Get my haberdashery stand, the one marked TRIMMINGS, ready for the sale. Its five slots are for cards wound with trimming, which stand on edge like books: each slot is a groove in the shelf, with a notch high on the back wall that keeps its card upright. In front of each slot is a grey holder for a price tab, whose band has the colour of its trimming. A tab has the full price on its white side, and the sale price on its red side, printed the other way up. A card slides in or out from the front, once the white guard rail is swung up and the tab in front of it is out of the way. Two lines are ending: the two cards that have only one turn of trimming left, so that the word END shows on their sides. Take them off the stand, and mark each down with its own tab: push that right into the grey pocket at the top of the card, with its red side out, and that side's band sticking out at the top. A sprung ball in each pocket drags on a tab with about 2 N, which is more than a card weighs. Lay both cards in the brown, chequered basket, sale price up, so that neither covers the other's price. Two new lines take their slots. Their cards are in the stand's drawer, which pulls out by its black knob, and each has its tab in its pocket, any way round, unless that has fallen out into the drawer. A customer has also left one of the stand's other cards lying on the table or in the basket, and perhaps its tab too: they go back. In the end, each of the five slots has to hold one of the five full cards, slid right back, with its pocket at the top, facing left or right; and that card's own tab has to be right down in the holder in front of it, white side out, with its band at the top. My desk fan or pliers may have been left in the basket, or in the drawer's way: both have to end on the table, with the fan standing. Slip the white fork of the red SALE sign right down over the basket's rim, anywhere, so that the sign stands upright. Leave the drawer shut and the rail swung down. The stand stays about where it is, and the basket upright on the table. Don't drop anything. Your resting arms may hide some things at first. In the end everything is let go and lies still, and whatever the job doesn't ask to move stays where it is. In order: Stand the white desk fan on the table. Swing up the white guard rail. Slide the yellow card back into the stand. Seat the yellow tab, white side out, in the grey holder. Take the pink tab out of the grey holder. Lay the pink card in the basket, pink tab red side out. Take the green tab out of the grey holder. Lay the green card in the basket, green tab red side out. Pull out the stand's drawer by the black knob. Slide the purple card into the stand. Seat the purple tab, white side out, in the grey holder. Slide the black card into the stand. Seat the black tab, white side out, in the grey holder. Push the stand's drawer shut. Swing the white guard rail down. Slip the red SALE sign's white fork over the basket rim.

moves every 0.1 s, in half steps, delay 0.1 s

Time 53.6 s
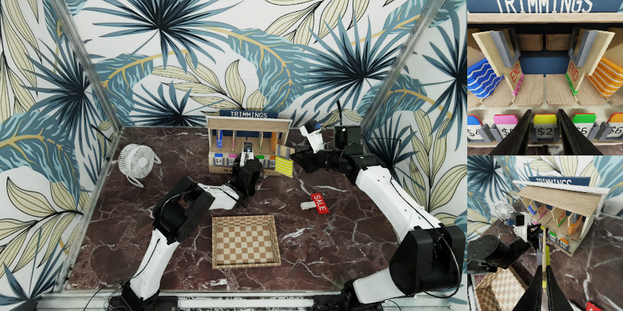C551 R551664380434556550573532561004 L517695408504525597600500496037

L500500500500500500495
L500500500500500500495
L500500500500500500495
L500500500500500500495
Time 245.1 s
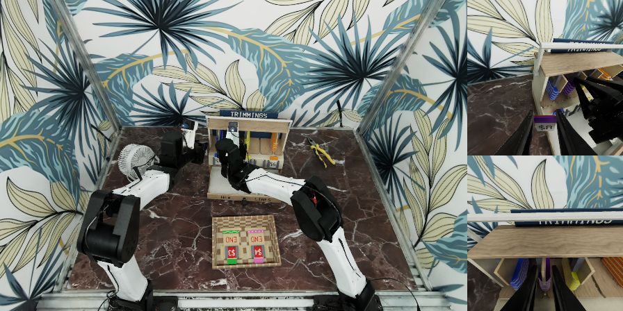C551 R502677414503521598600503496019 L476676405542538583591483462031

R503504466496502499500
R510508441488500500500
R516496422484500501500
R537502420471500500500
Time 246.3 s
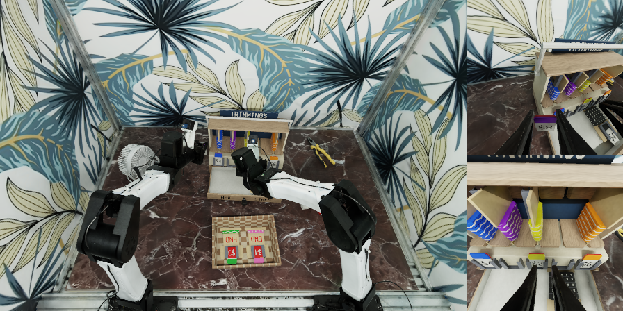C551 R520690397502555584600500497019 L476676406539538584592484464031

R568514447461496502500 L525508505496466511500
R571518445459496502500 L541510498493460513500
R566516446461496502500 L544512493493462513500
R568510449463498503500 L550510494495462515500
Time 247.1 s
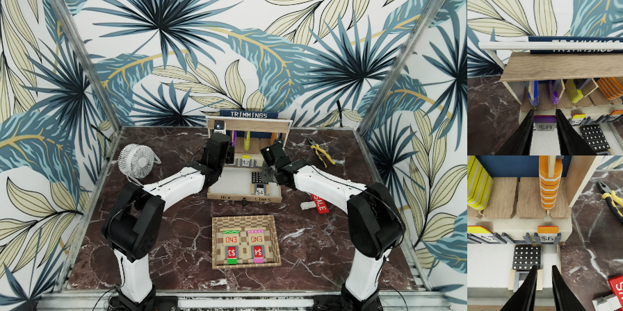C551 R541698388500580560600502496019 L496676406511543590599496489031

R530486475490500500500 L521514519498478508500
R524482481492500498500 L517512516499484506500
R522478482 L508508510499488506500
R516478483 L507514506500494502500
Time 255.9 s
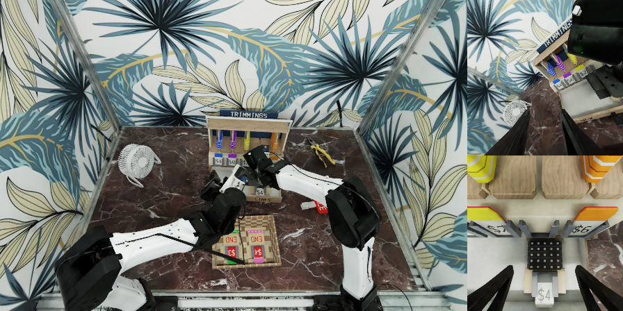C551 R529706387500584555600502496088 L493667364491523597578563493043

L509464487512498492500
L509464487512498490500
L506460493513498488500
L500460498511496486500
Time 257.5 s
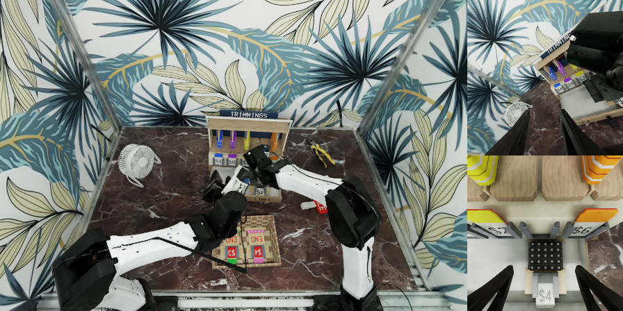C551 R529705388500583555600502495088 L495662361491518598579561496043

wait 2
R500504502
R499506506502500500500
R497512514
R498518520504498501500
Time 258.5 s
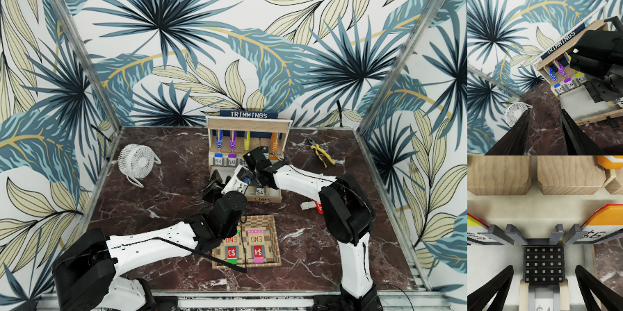C551 R530711390502584554600501495088 L495662361491518598580560496043

R494508521505498503500
R494508519
R494508517
R499508516
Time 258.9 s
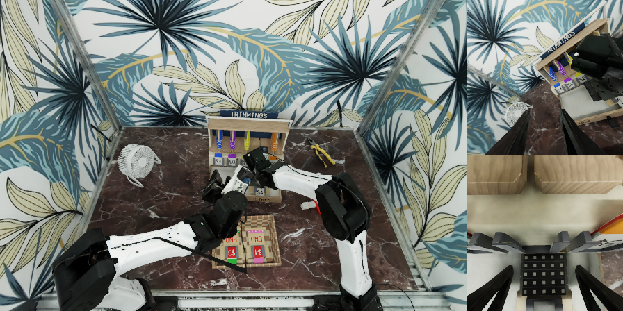C551 R530714392502583555600501494088 L495662361491518598579561496043

R499508514502498500500
R498504512
R496500509
R497498505
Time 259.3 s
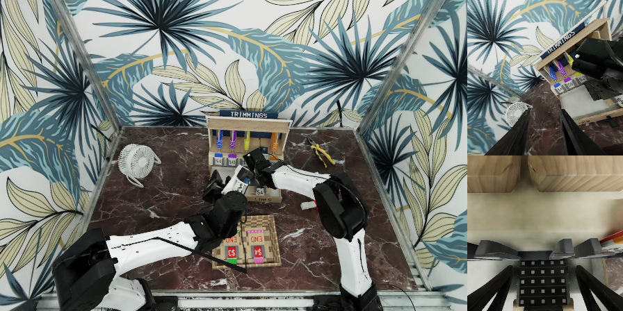C551 R530715393502583555600501494088 L495662361491518598579561496043

R497498505
R497498505
R497498505
R497498505
R497498504
hold
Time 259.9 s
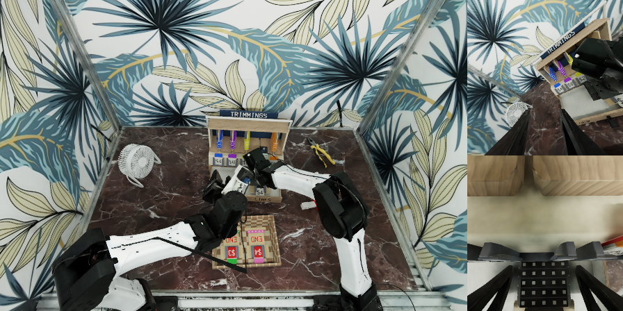C551 R530715394502583556600501495088 L495662361491518598579561496043

hold
hold
hold
R500500500500500502469
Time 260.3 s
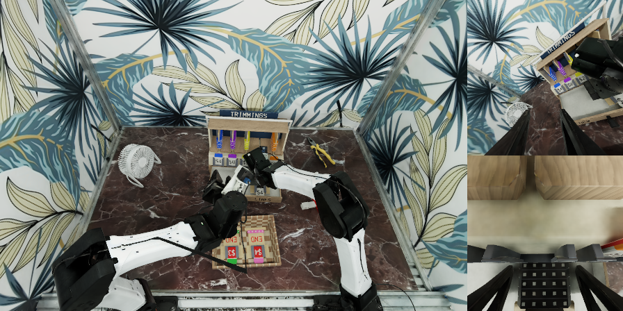C551 R530715394502583556600501495088 L495662361491518598579561496043

R500500500500500502469
R500500500500500502483
R498502498498500502492
R498502498498498500492
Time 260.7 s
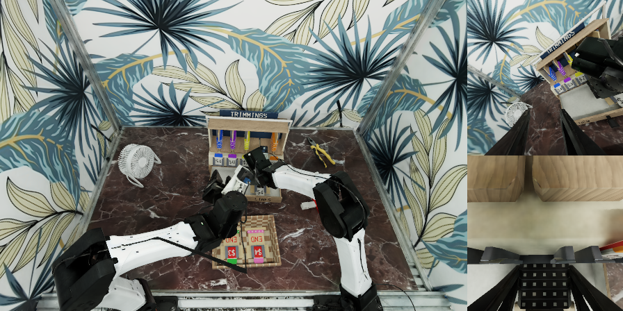C551 R530715394502583556600502495066 L495662361492518598579561496043

R498500498500498500492
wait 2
R502502488490500500490
R506504479480498498490
R508498473472498498490
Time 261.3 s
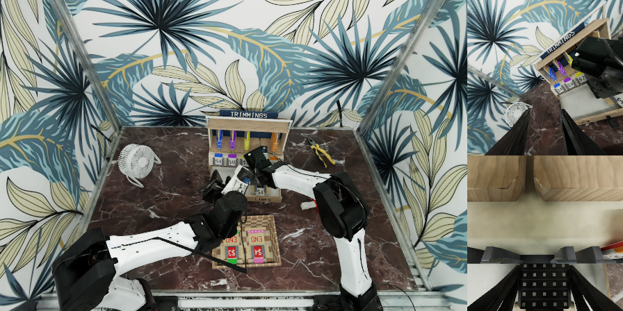C551 R530715394501584555600502496066 L495662361492518598579561496043

R510492473468500497490
R508482483472502498490
R507480487474504499490
R507480475482504498490
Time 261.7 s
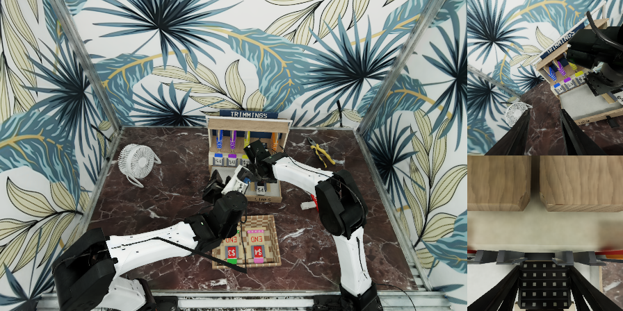C551 R529711394500589546600502496066 L495662361492518598579561496043

R508482459486504497490
R510468441489502494490
R509442435493498494490
R500414439497482495490
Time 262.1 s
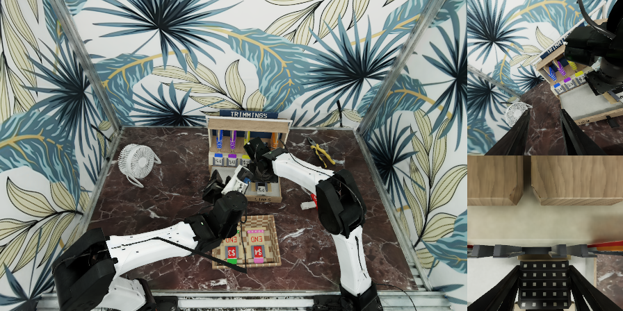C551 R530711390501592539600500495066 L495662361492518598579561496043

R494396452503470496490
R492406468503456495490
R492424478504448493490
R487436483502444490490
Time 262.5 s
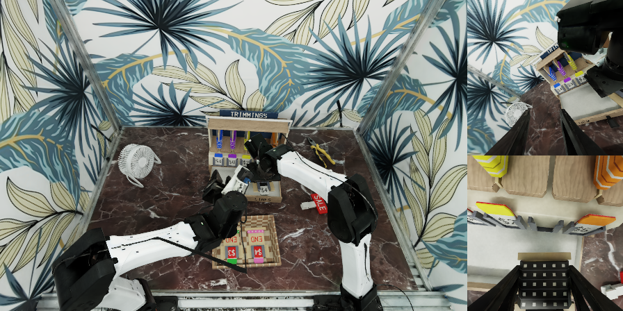C551 R529699385497592538599499512066 L495662361492518598579561496043

R486434487504440491490
R484424489506440493490 L501492494509498508500
R484420487505440495490 L503484486515496515500
R485418483505440495490 L520496471518496530500
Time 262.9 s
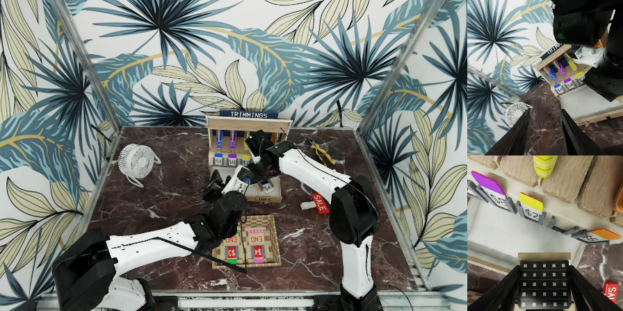C551 R526695383490593535592495540066 L496660361492515599579561497043

R488418481505442495490 L537518461519496545500
R494424480505446495490 L555536462516496550500
R496428479505450495490 L562540468514496550500
R499436477505456497490 L552524474512496539500
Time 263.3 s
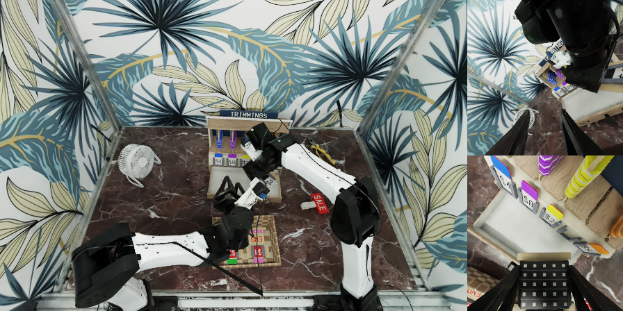C551 R524689383485593533580492560066 L505664356493506600566575500043

R499438477505460497490 L555512481514496533477
R499438477504460499490 L564502487514498529477
R498436479504460499490 L577500491516500530488
R502444482504472501490 L553500492512500521500
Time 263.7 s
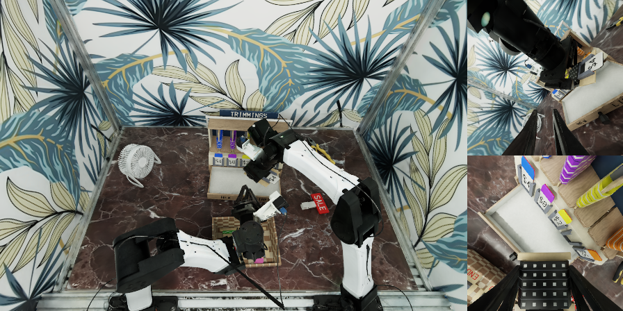C551 R523685381481594529566490574066 L516668353494499600551586504021

R502448480502470498490 L551498498511500525500
R503452476502468498490 L559496502510500529500
R503450476502464498490 L574502505511500535500
R505454475502464498490 L569514510507504536500
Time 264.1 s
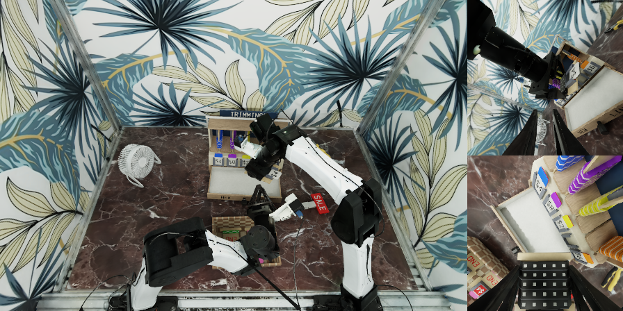C551 R523680380478594527554489583066 L526667354495492600543590510021

R505456475500464498490 L556518516506504532500
R505460475500468498490 L545514521503506525500
R505462476500472498490 L543516521503508523500
R504474478500478500490 L535522517502508521500
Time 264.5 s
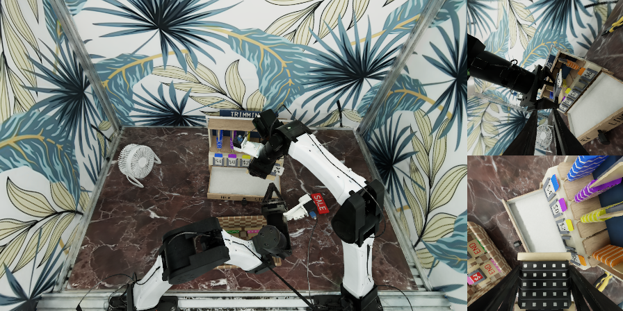C551 R523676379475594525541487590066 L534666355497489599534593512021

R506476479498476500490 L522524521500504518500
R508474479498476500490 L514526523499502514500
R508470479500474500490 L507524526498500510500
R506472479500474500490 L505524524498500508500
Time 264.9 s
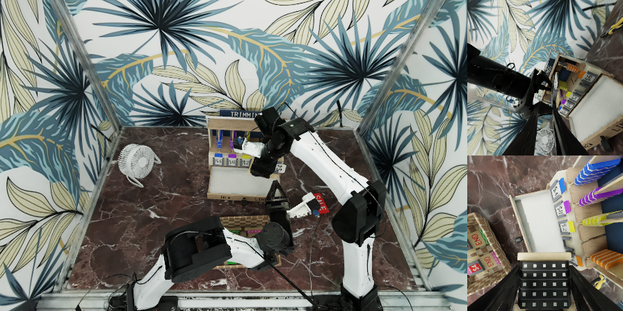C551 R524674378474594523531486594066 L536666357498488599531594512021

R506476483500478500490 L509524518498502508500
R507472487502484500490 L510526512498504508500
R506476491500490502490 L511526508498504508500
R504484489498494502490 L511524506499504506500
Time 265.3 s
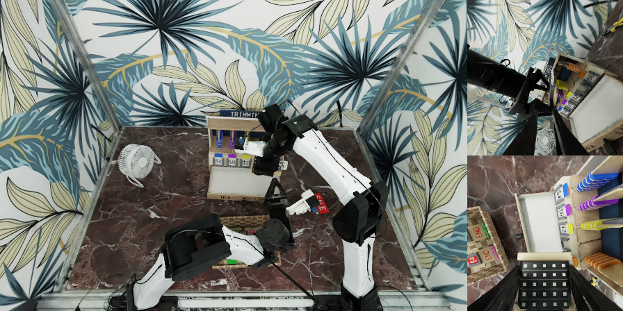C551 R525672378472594522522484596066 L536666359497489599531594512021

R503488486 L509524508501502506500
R501494486 L509524508501502506500
R501494486 L507520506499502506500
R500494488 L504510503
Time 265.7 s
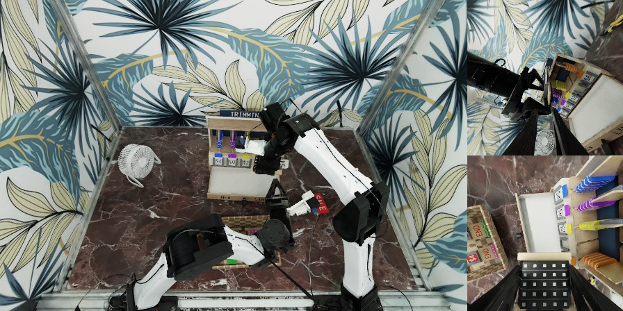C551 R526671378472594522521484596066 L537668360498489599529595511021

R500494490
R499494494
R501494496
R500494498
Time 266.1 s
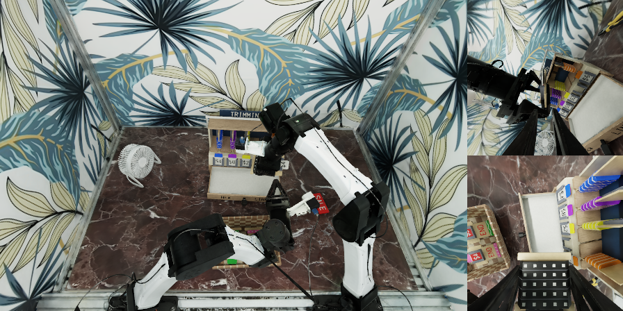C551 R526671376472594520520486597066 L537669360499489599528595511021

R500494500
R500494500
R500494500
hold
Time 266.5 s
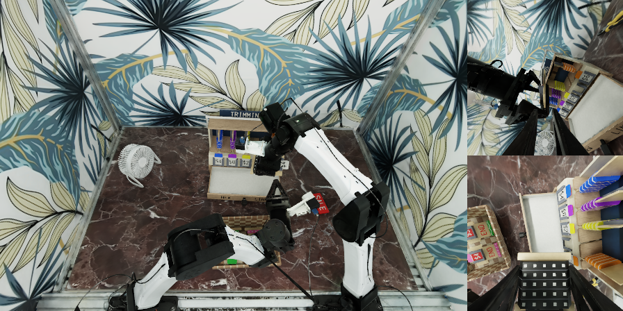C551 R526671376471594519520486597066 L537669360499489599528595511021

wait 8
L499500504
L502502509500502502500
L502502519
L503500525498504502500
L506498522
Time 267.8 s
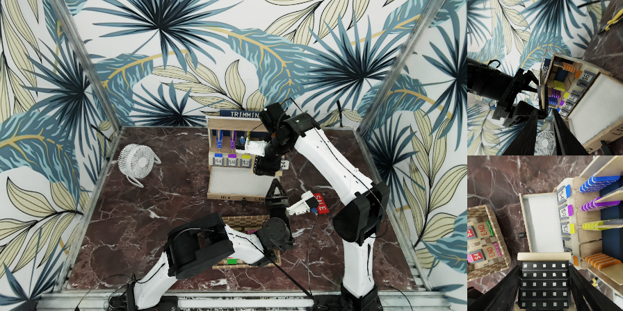C551 R526670376471594519520486597066 L537670362499490599527596510021

L506492520
L507484516
L507480518501504494500
L505478515501502494500
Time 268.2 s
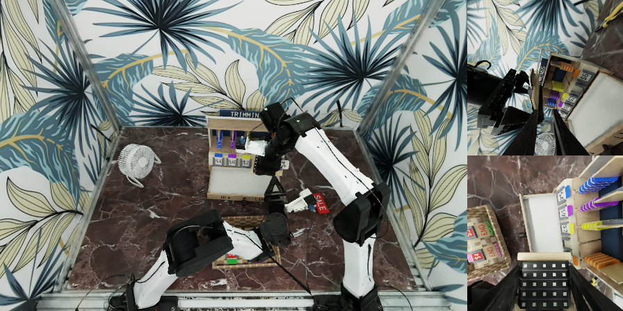C551 R526670376471594520520486597066 L537672365500492600525596508021

L501474515503502495500
L499470514504500493500
L500470510504500493500
L501470506504500491500
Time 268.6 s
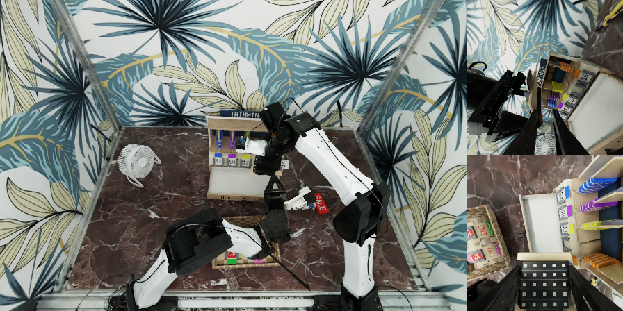C551 R526670376471593520520485597066 L537672367500492600524597507021

L501470504504500491500
L501470504504500491500
L501470504504500491500
L500470502504500491500
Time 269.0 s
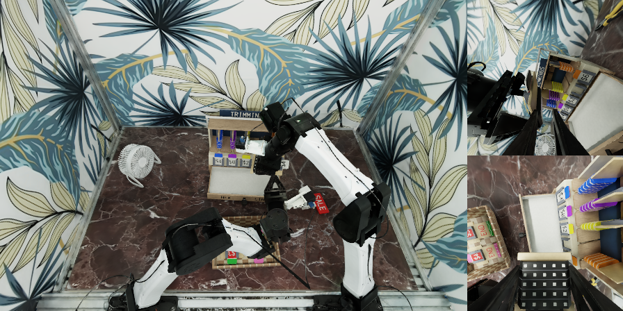C551 R526670376471593520520485597066 L537672367500493600524597507021

L500472502504500491500
R500504500 L500474502504502491500
R500506500 L498474502504500493500
R502506498 L498476502504500493500
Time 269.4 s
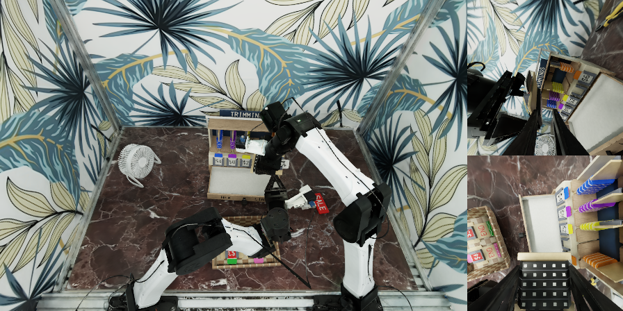C551 R525669377470593521520485597066 L537672367500492600525597507021

R502510498 L498478500504500493500
R500512498 L498480500504500493500
R500514498 L498482500504500493500
R500514498 L498484500503500495500
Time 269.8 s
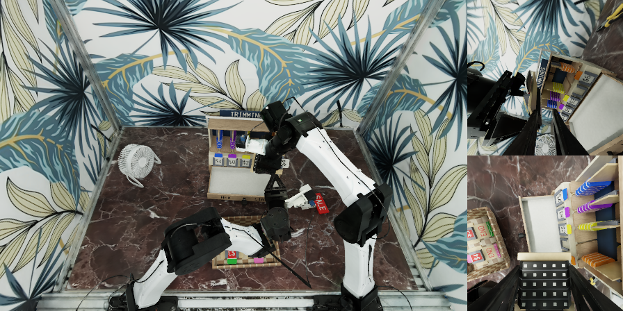C551 R525668377470593522520484597066 L537671367500492600525597508020

R502514498 L498484500503500495500
R502512498 L498484500503500495500
R502512498 L498484500503500495500
R500512498 L500486500503500495500
R500512498 L500486500503500495500
R500512498 L498486500503500495500
R500512498 L500486500503500495500
R500512498 L500488500
R500512498 L500488500
R502512498 L500490500
R502512498 L500490500
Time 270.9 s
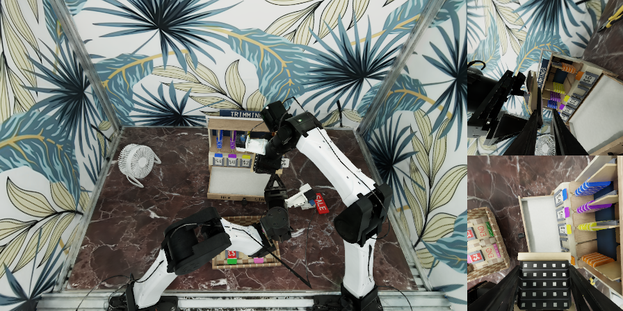C551 R525668377470593522520484597066 L537670367500492600526596508020

R503512496 L500492500
R503512496 L500492498
R503512496 L500492498
R503512496 L500492498
R503512496 L500492498
R503512496 L500492498
R503514496 L500494498
R503514496 L500494498
R503514496 L500494498
R503514496 L500494500
R503514496 L502496500
R503514496 L502496498
R503514496 L500496500
R503516496 L500496500
R503516496495500497490
R503516496495500497490 L502496498500502498480
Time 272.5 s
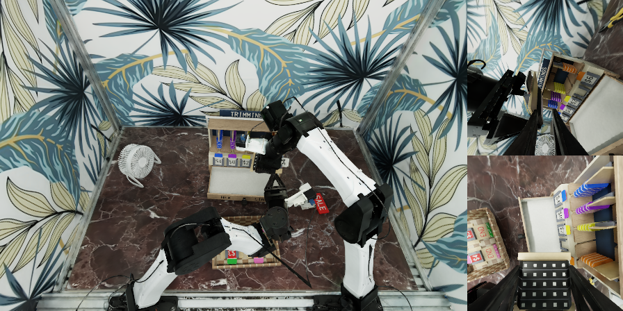C551 R525668377469592522520483597066 L537670368499491600527596509020

R503516496495500497490 L502496498500502498480
R501516496495498497490 L502508498499502504495
R501516494495498497490 L504520501496502507500
R501516494495500497490 L504520501496502507500
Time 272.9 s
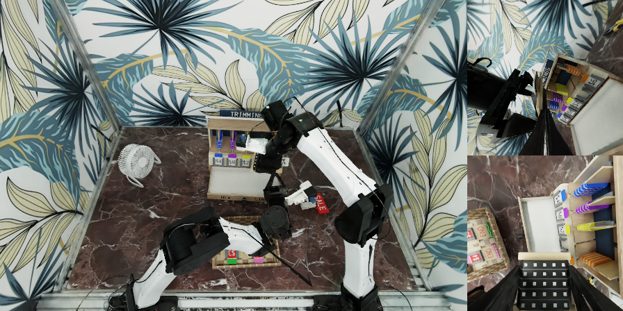C551 R525668377469592522520483596066 L537667368499490599530595510000

R501516496495500497490 L504520501496502507500
R501516496495500497490 L504518501496502507500
R503516496495500497490 L502518500496502507500
R503516496495500497490 L502518500496502507500
R503516496495500497490 L502518500496502507500
R501516496495498497490 L502518500498500508500
R501514496 L500516500498500508500
R500512498 L500516500498500508500
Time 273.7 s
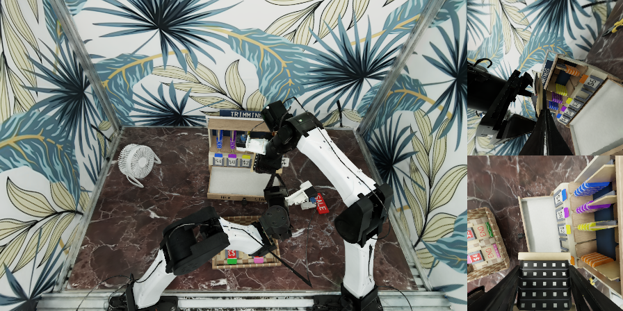C551 R526668377470593522520484597066 L537667368500490599530595510000

R500512498 L500516500498500508500
R500510498 L500514500499500506500
R498508498 L500512500
R498504498 L500510500
R500502500 L500508500
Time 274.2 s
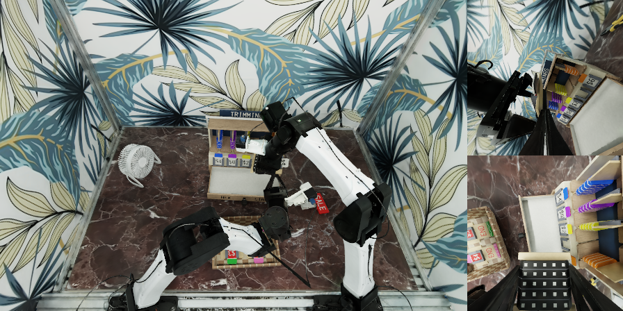C551 R525669377470593521520485597066 L537668367500490600529595509000

L500506500
L500506500
L500506500
L500506500
L500506500
L500506500
L500506500
L500504500
hold
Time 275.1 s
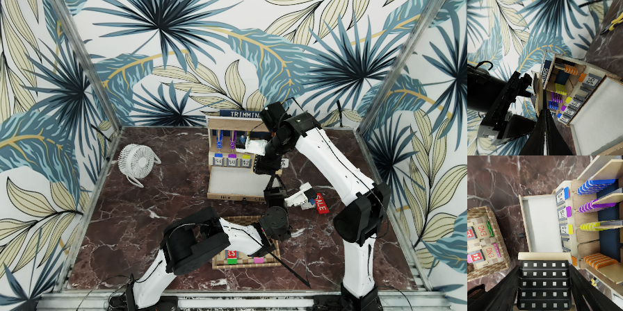C551 R525670377470593520520485597066 L537669367500490600528596509000

hold
hold
hold
L503500496
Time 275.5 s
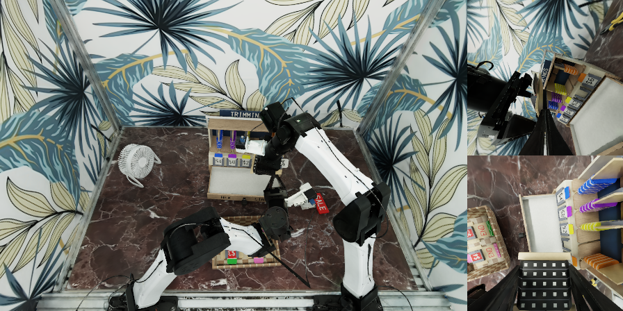C551 R525670377470593520520485597066 L537669367500490600528596509000

L506500493
L514502482498504500500
L519502477498506500500
L526502471498508500500
R497496504 L529502467498510500500
